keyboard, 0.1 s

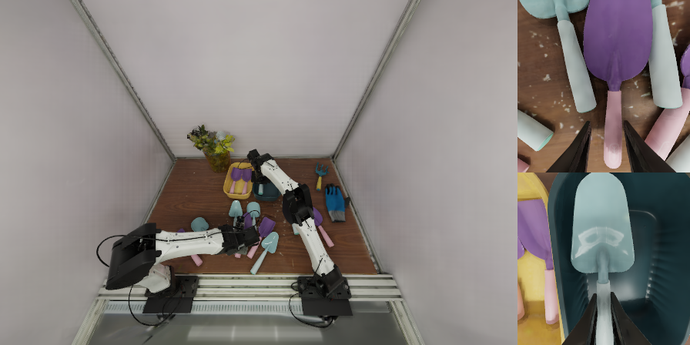R 1 734 537, 2 97 26, 100 0 -7, 20. L -109 771 210, -2 96 28, 99 6 -14, 44. Camera 800, -1 77 64, 100 2 0

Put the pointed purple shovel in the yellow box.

R> f6 x20 L> f1 x44
